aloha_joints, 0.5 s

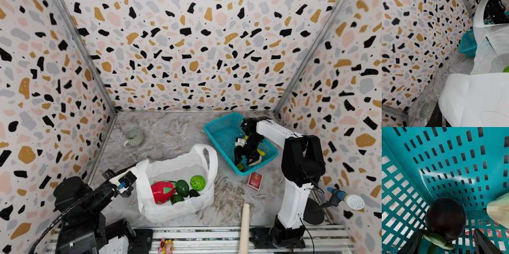R joints 9 119 89 -77 -14 1, 312 -217 63, -31 19 -93, 6 -97 -22, 65. L joints 24 20 39 -38 56 52, 184 235 302, 82 -55 -17, -53 -61 -59, 6. Camera -54 60 794, 64 -2 -77, -1 -100 1
[0.422, 0.343, 0.672, -0.659, 0.983, 0.908, 0.06, 0.155, 2.073, 1.550, -1.335, -0.236, 0.019, 0.62]

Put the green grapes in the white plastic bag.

[0.422, 0.343, 0.672, -0.659, 0.983, 0.908, 0.00, 0.165, 2.102, 1.480, -1.249, -0.227, 0.052, 0.63]
